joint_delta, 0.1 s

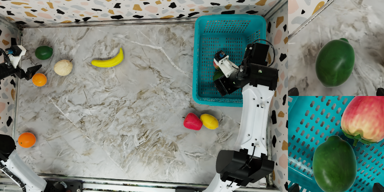R joints -14 139 128 -74 -7 -46, 483 -402 68, 11 9 -99, 54 -84 -1, 87. L joints 23 148 132 -48 39 61, 583 438 72, 57 -44 -69, -70 -70 -13, 94. Camera 361 -167 854, 7 12 -99, 1 -99 -12

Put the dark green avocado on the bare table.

R505511473542504500499
